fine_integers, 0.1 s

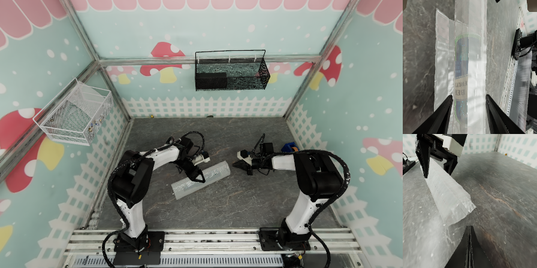R 339 -141 40, 16 89 -42, 98 -19 -2, 0. L 266 47 46, -26 -62 -74, -75 -36 56, 55. Camera -58 45 796, 63 0 -77, -1 -100 0
33929,-14124,4047,-16932,-13869,-10606,0,26596,4748,4609,21258,-11311,826,5516

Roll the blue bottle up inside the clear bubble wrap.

33916,-14105,4058,-16912,-13866,-10610,0,24733,5169,4008,20193,-10471,-1149,4175
